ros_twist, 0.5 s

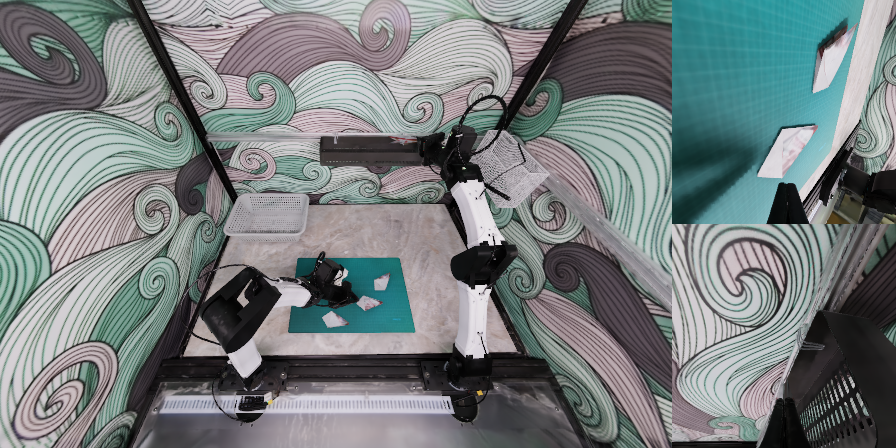R 655 -243 423, 96 26 -10, -4 -23 -97, 1. L 223 -14 39, 1 -78 -63, 3 -63 78, 0. Camera -58 59 800, 65 0 -76, 0 -100 0

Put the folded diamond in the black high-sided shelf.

right_twist: {linear: {x: -0.001, y: 0.000, z: -0.002}, angular: {x: -1.31, y: -0.35, z: 0.15}}
right_gripper: {position: 0.000}
left_twist: {linear: {x: 0.000, y: 0.000, z: 0.000}, angular: {x: 0.00, y: 0.00, z: 0.00}}
left_gripper: {position: 0.000}
